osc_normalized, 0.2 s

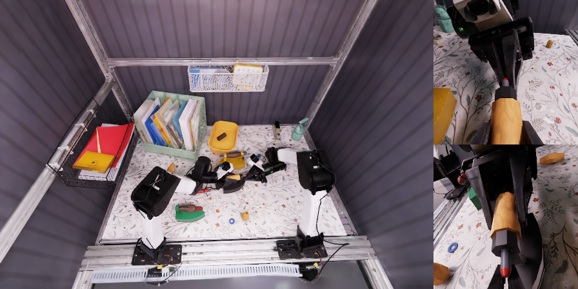R 307 -103 86, -22 92 -32, 94 11 -32, 1. L 303 -38 96, 11 -95 -30, -99 -12 2, 28. Camera -118 57 883, 63 -2 -78, -4 -100 0

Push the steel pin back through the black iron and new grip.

[-0.001, 0.002, -0.003, 0.007, 0.004, -0.003, 0.96, 0.000, 0.000, 0.000, 0.000, 0.000, 0.000, 0.60]
